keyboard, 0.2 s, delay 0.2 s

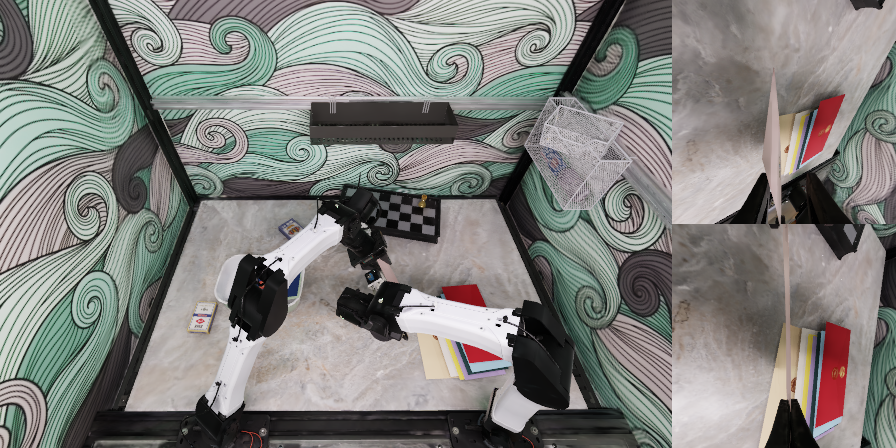R 160 757 366, 37 76 54, 80 -55 23, 1. L 124 744 495, 59 80 -3, 79 -57 23, 29. Camera 884, 0 76 65, 100 0 0

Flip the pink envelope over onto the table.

R> r6 k2 j6 x1 L> a15 r21
